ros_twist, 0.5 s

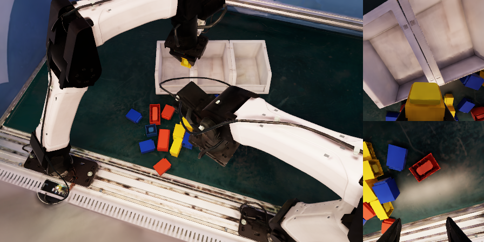R 140 -90 100, 12 -1 -99, -34 -94 -3, 55. L 376 43 130, 13 -2 -99, -13 -99 0, 32. Camera -87 -78 699, 42 13 -90, 28 -96 -1

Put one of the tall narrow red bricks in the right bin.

right_twist: {linear: {x: -0.060, y: 0.124, z: -0.028}, angular: {x: 0.00, y: 0.13, z: -0.21}}
right_gripper: {position: 0.054}
left_twist: {linear: {x: 0.062, y: 0.064, z: -0.015}, angular: {x: 0.00, y: -0.01, z: 0.44}}
left_gripper: {position: 0.000}
